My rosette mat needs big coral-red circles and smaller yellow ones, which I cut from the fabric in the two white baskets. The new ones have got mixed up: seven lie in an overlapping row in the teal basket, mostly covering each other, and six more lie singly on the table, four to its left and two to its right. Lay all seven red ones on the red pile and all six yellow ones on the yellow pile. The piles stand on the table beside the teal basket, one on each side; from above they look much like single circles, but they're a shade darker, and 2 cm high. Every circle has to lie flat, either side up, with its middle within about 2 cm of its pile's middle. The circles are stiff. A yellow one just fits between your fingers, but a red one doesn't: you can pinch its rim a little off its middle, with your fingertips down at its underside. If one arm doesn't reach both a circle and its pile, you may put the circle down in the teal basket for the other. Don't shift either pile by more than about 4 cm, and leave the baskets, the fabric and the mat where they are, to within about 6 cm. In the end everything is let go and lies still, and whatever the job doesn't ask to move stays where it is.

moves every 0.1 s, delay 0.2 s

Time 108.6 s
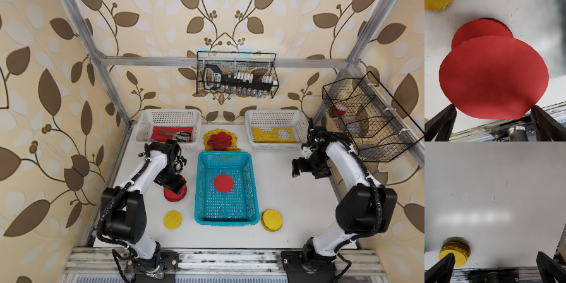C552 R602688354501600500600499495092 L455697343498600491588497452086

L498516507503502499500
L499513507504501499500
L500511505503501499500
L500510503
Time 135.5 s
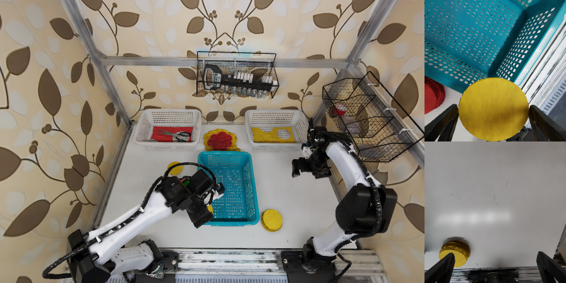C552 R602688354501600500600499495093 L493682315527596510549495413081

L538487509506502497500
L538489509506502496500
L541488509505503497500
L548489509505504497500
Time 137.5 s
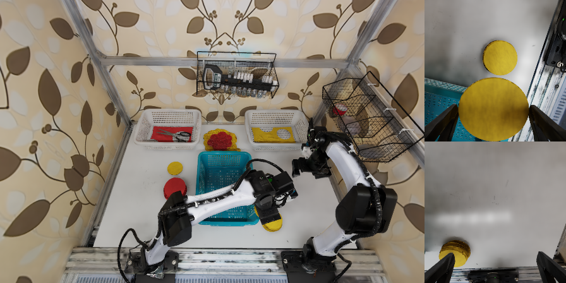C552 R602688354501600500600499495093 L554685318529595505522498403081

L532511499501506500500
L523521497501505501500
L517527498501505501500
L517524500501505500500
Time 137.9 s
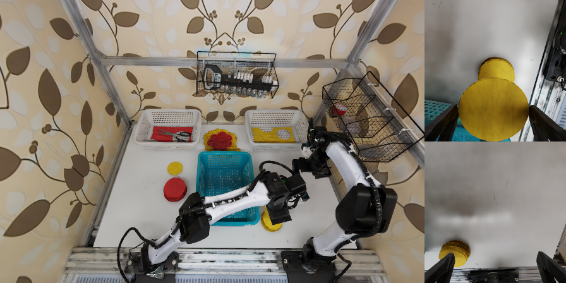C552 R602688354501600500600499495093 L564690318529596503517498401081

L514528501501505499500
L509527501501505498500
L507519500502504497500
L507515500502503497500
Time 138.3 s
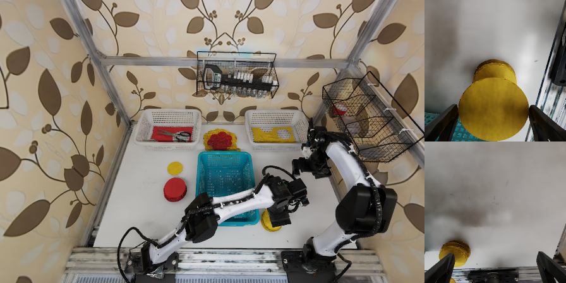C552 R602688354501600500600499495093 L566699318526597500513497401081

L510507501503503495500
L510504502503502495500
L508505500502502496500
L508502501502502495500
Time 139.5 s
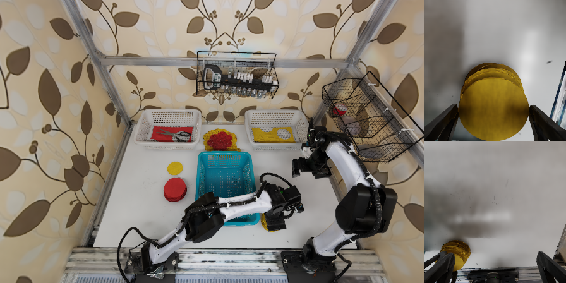C552 R602688354501600500600499495093 L566712317526597499509497400081

L506495501502500497500
L506494501502500497500
L505494501502500497500
L505495501502500497500
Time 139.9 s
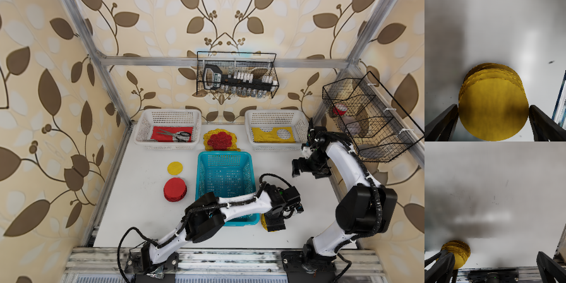C552 R602688354501600500600499495093 L566713317526597499509497400081

L504495501
L503495501
L502494501
L501494501
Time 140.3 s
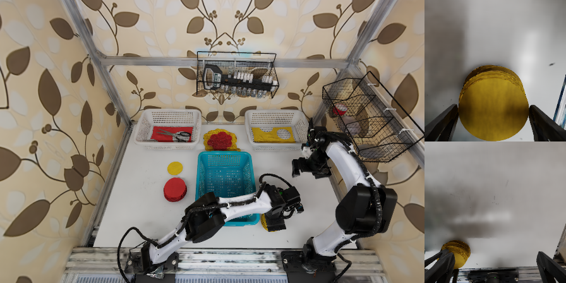C552 R602688354501600500600499495093 L567713317527596499509497400081

L500495501
L500495501
L500495501
L500496501
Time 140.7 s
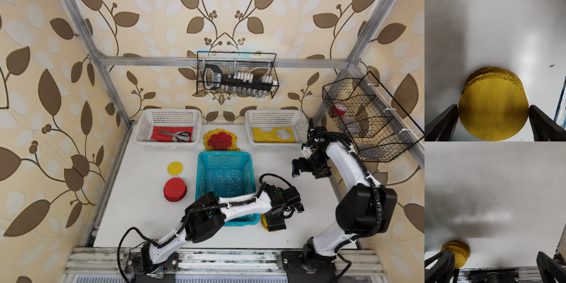C552 R602688354501600500600499495093 L567713317528596500509497400081

L500497500
hold
hold
hold
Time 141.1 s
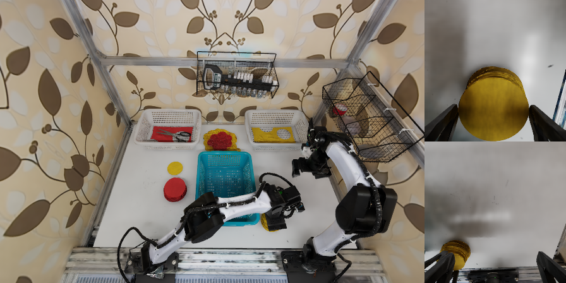C552 R602688354501600500600499495093 L567711318529596501509498400081

hold
L500501500500500501514
L500501500500500501512
L500500500500500501508
L500499500
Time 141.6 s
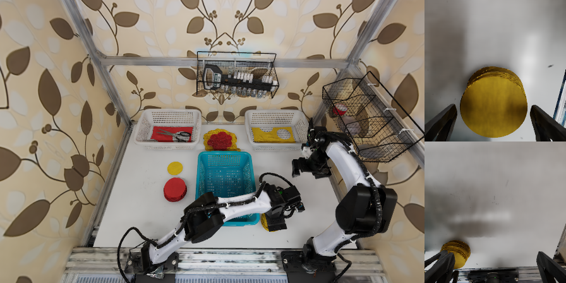C552 R602688354501600500600499495093 L567711318529596501509498400088

L500494500
L501490500
L502481501
L502475501
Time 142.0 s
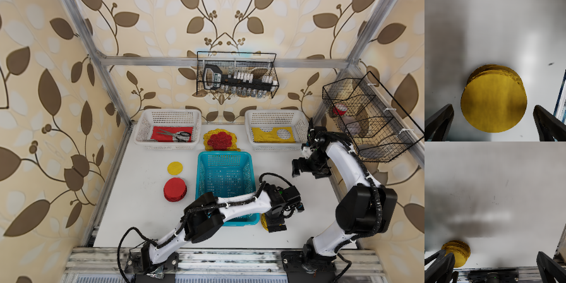C552 R602688354501600500600499495093 L567711318527596501509498400092

L488464509
L473458518
L462460520
L460463525
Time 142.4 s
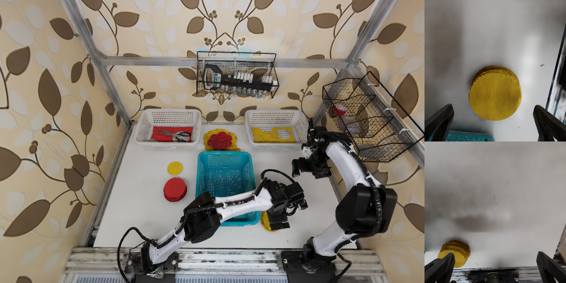C552 R602688354501600500600499495093 L567703318528596501509499400092

L461470523
L472487510497503501500
L471497507496503503500
L468500509496503502500
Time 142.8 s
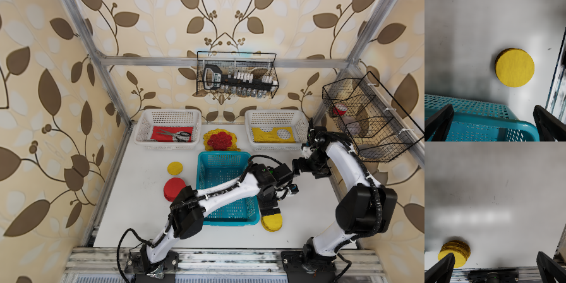C552 R602688354501600500600499495093 L556689328530595504512501401092

L462496514497503502500
L471494512
L473492513
L470496511498503499500
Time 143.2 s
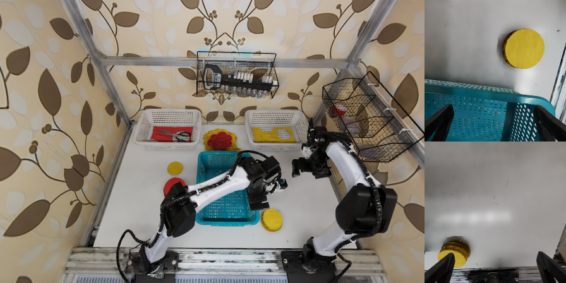C552 R602688354501600500600499495093 L546688332527596503511499401092

L463499513497502500500
L472499512
L473498513
L472499511498503499500
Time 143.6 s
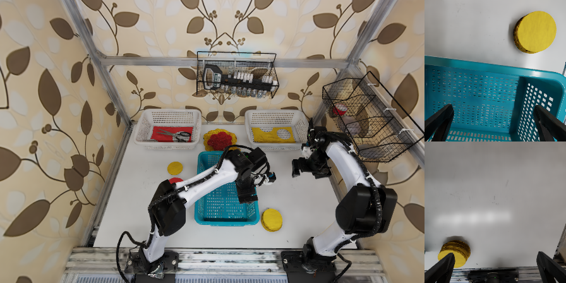C552 R602688354501600500600499495093 L536686338527596503512500401092

L465501513497502499500
L473500511
L472501511
L471502510498502499500
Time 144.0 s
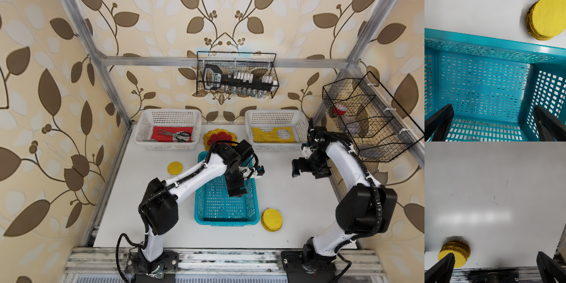C552 R602688354501600500600499495093 L526685344528596503513500401092

L465504512497502499500
L473503510
L473503510498501499500
L472504509497502499500
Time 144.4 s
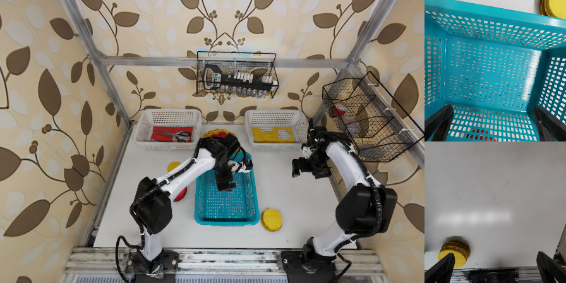C552 R602688354501600500600499495093 L518685348528596504514500401092

L466505512497501498500
L473504509497501498500
L472505508497501498500
L473506508497502498500
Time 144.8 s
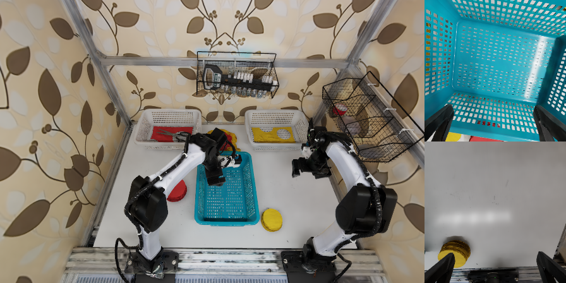C552 R602688354501600500600499495093 L508685354527596505516500401092

L467507511497502498500
L474506508497501498500
L474508508497502498500
L474510508496502498500
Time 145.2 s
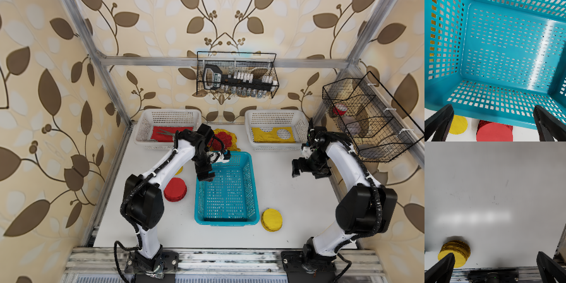C552 R602688354501600500600499495093 L496686361527596506519500402092

L468512511496502498500
L475512508496501498500
L476516509495502498500
L476520510495502498500
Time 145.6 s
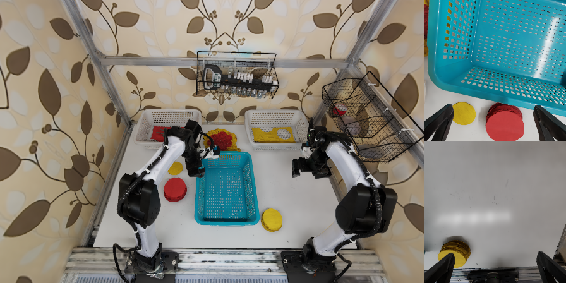C552 R602688354501600500600499495093 L486686365527596508521502402092

L470524513494502498500
L477521511495501498500
L478521512495502498500
L478521514497503497500
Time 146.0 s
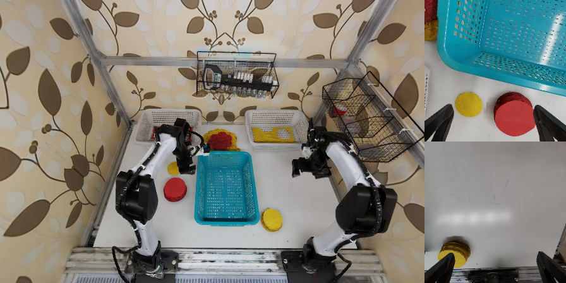C552 R602688354501600500600499495093 L476689370527596507522501403092

L473524518497503497500
L478521514497502497500
L480523515497502497500
L481526516498503496500
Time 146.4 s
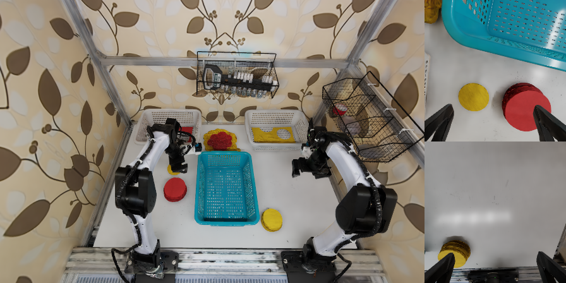C552 R602688354501600500600499495093 L468692373526596506522500403092

L476530519498503496500
L481527514498502496500
L486528512498502496500
L493527510499503496500
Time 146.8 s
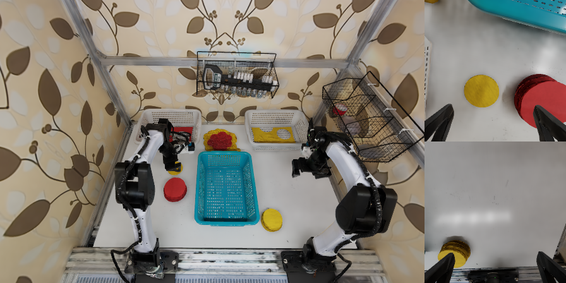C552 R602688354501600500600499495093 L460698378526596505522499402092

L494529508498503496500
L493531507497502496500
L494529504497501496500
L496526502497501496500
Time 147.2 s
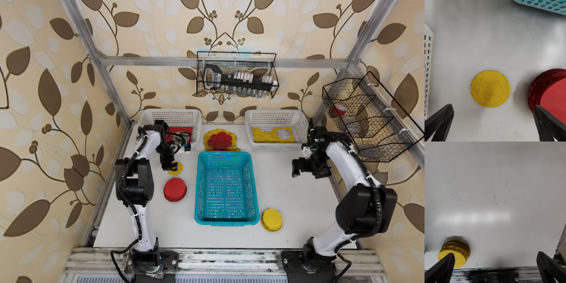C552 R602688354501600500600499495093 L454704382526596507521501402092

L498524500496501496500
L500525498495501496500
L502527496495501496500
L503527495495500496500
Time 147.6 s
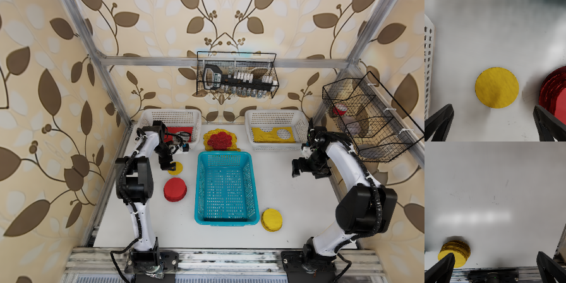C552 R602688354501600500600499495093 L452707384526596508521503402092

L503526494495500496500
L503523495495500496500
L503520495495500496500
L503519494495500496500
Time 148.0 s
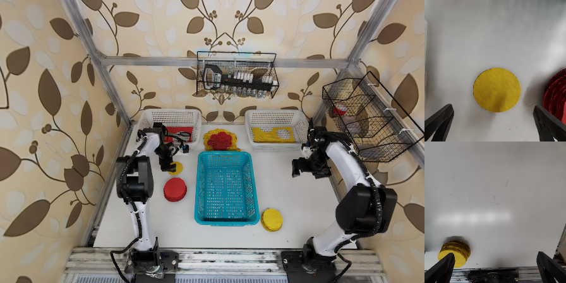C552 R602688354501600500600499495093 L452710384526596508520502402092

L503518493494500496500
L503518493494500496500
L503517493494500496500
L502515494495500496500
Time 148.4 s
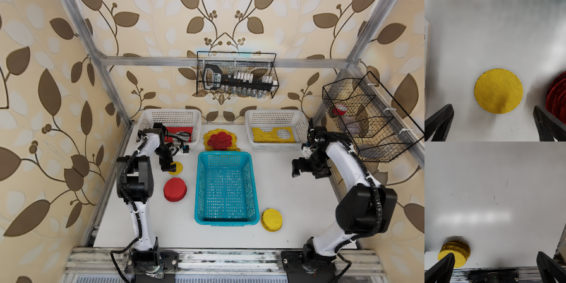C552 R602688354501600500600499495093 L452711385526596508520503402092

L501509495496500497500
L501503497
L501500498
hold
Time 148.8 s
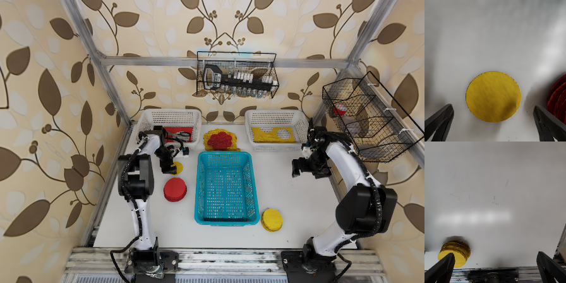C552 R602688354501600500600499495093 L452715383529596504521498402092

hold
hold
hold
hold
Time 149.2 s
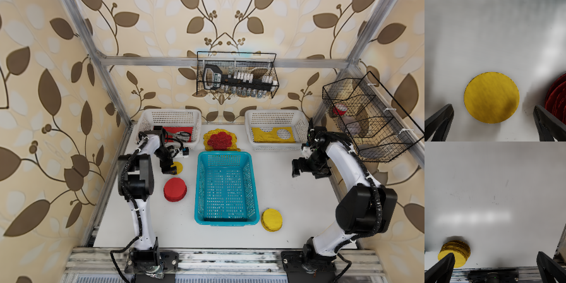C552 R602688354501600500600499495093 L453715383530595503521497402092

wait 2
L499505502
L499509503
L499512504
L499514504
L499513503
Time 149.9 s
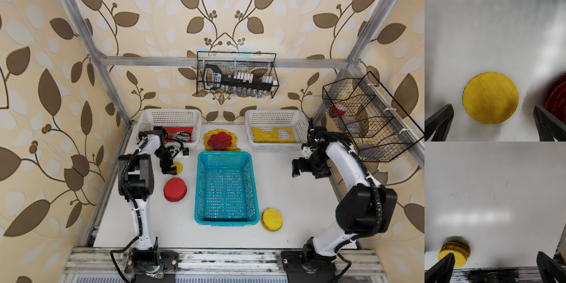C552 R602688354501600500600499495093 L453716383530595503520496402092

L499512502
L499511501
L499511501
L499510501
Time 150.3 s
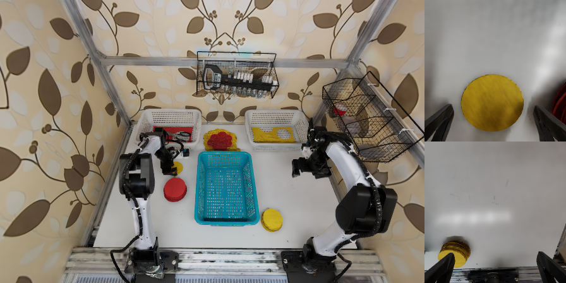C552 R602688354501600500600499495093 L453719383530595503520496402092

L499509501
L499507501
L499506500
L499505500
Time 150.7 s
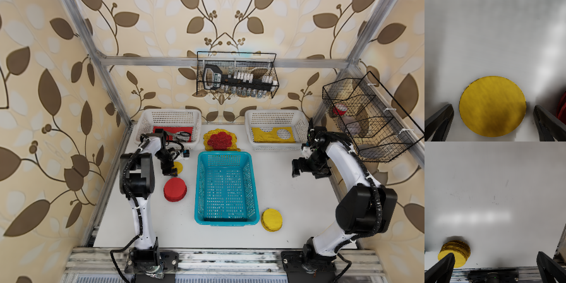C552 R602688354501600500600499495093 L453721383530595503520496402092

L499505500
L499504500
L499502500
hold
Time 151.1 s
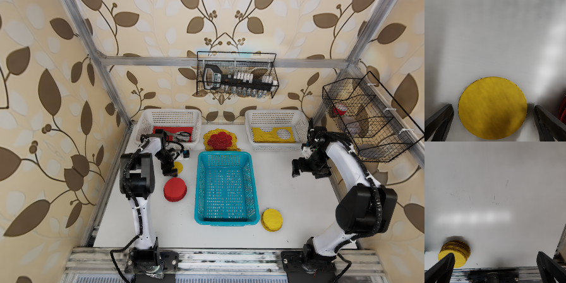C552 R602688354501600500600499495093 L453721383530595503520497402092

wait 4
L499501499500500501495
L499501499500500501495
L499501499500500501494
L500501498499500501494
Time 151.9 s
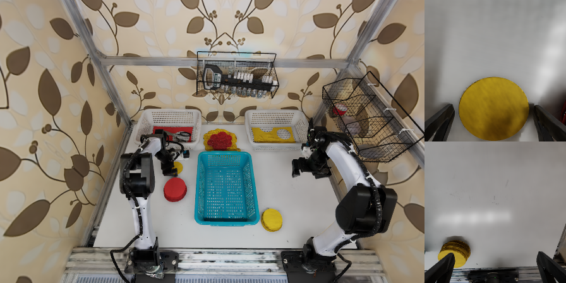C552 R602688354501600500600499495093 L453722384530595504520497402089

L500500497499500501494
L500500497499500501494
L500500497499500501494
L500501497499500501494
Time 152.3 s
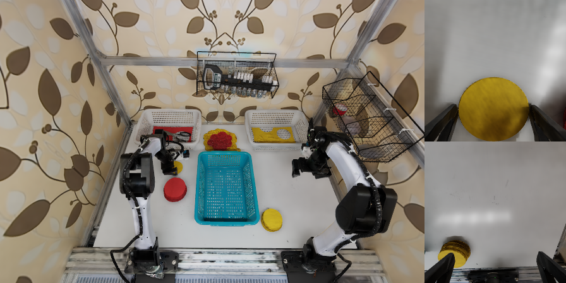C552 R602688354501600500600499495093 L453722384530595505520498402082

L500501497499500501495
L500501497499500501507
L500494497
L500487497
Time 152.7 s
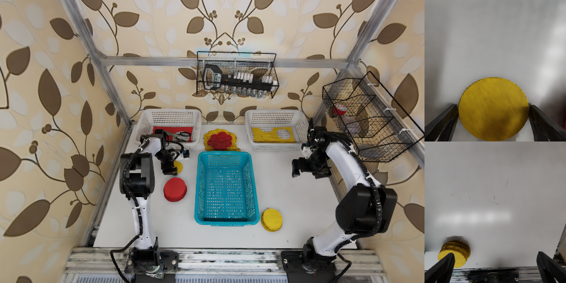C552 R602688354501600500600499495093 L453722384530595505520498402081

L503465495
L506442492500501500500
L517425489
L515431495505501499500
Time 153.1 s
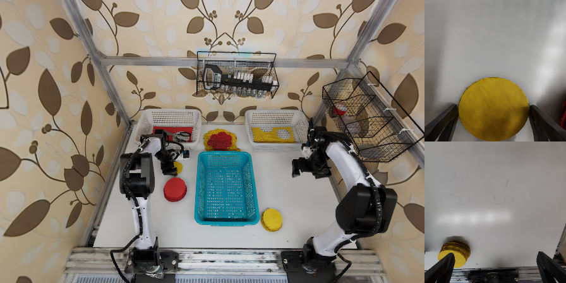C552 R602688354501600500600499495093 L452721383530595502520495402081

L523430491505501499500
L533438483503501499500
L544439476
L547443476503500498500
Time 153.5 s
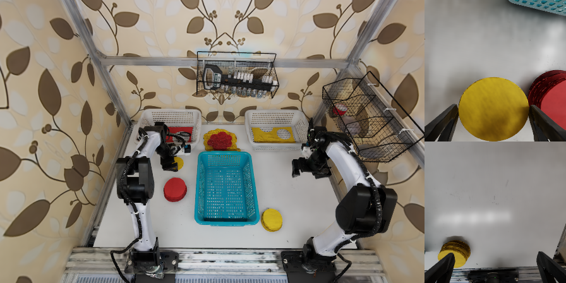C552 R602688354501600500600499495093 L457705380530595503519497402081

L544450478504499498500
L539458480504498498500
L524470486503496498500
L525476485502497499500
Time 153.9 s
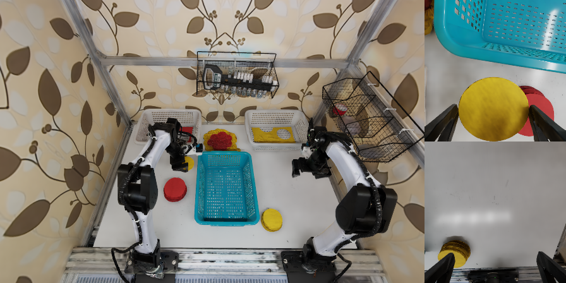C552 R602688354501600500600499495093 L470694373530595502514497401081

L529477483503497499500
L536475480503498499500
L530475486504499498500
L530475488505498498500
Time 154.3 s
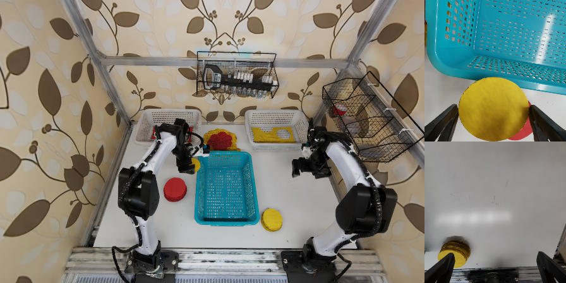C552 R602688354501600500600499495093 L478690369531595502516496401081

L530477487505497498500
L536477484505497498500
L529477488505498498500
L530478489506498498500
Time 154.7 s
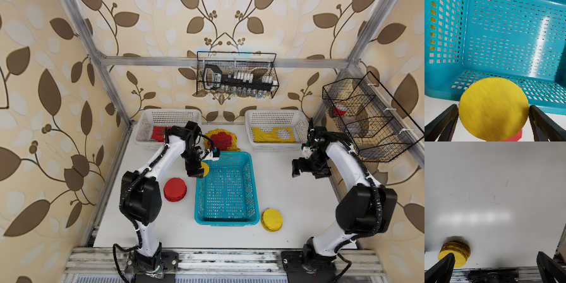C552 R602688354501600500600499495093 L490688362530595500514495401081

L531479489506497498500
L537478487506497498500
L530478490506498497500
L531478491506498497500
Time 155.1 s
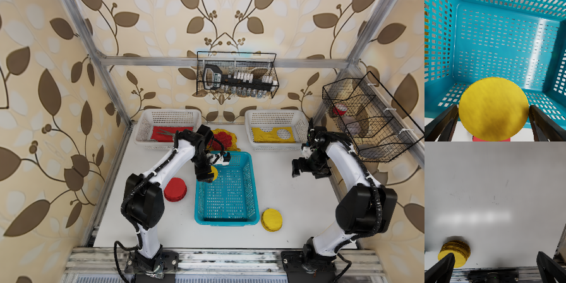C552 R602688354501600500600499495093 L500687356529596499513495401081

L533477492507497496500
L540476490507497496500
L534476494507498495500
L535477495507498495500
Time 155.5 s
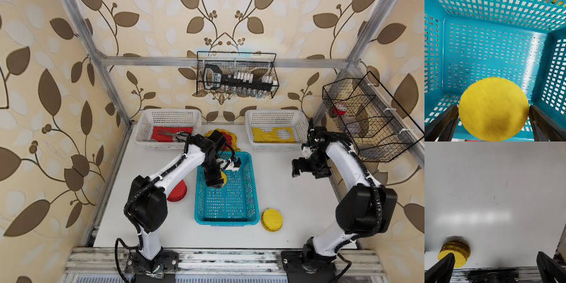C552 R602688354501600500600499495093 L509686350528596499512495401081

L536481495506497496500
L542483492505497497500
L535486495505498497500
L535489494504498497500
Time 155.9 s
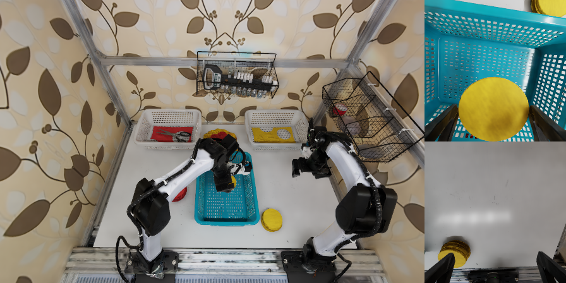C552 R602688354501600500600499495093 L517684345529596500512497401081

L535489493503497497500
L542488491504497497500
L534488493504498497500
L534490490503498497500
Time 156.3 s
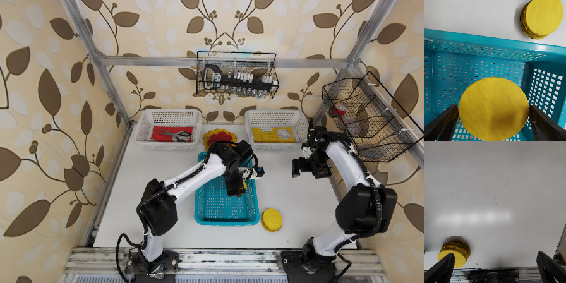C552 R602688354501600500600499495093 L529684340528596501510498401081

L535490490503497497500
L542491489503497497500
L533491492503498497500
L533492488502498498500
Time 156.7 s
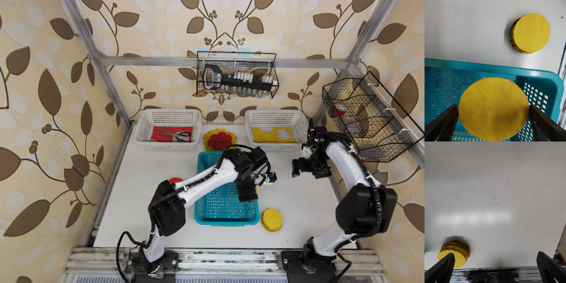C552 R602688354501600500600499495093 L538685336528596501510498400081

L533493488502498498500
L540494487502497497500
L530494490502498498500
L530498486
